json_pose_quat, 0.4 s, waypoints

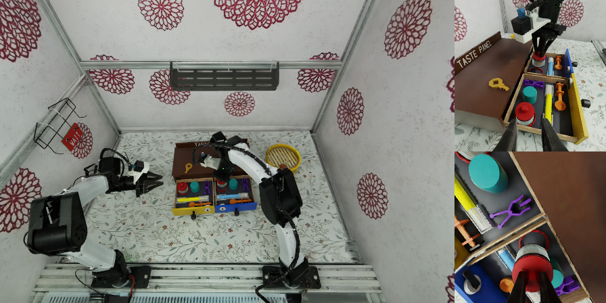R 357 -53 121, 10 19 -98, 90 -43 1, 13. L 318 199 163, 27 -92 -28, -96 -28 0, 26. Camera -139 -87 894, 64 1 -77, 0 -100 -1
{"right": {"position": [0.357, -0.053, 0.121], "rotation": [0.053, -0.841, -0.529, -0.094], "gripper": 0.013}, "left": {"position": [0.318, 0.199, 0.163], "rotation": [0.360, 0.641, -0.478, 0.480], "gripper": 0.026}}

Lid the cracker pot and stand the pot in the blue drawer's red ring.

{"right": {"position": [0.361, -0.052, 0.106], "rotation": [0.051, -0.843, -0.528, -0.089], "gripper": 0.000}, "left": {"rotation": [0.358, 0.643, -0.478, 0.480]}}
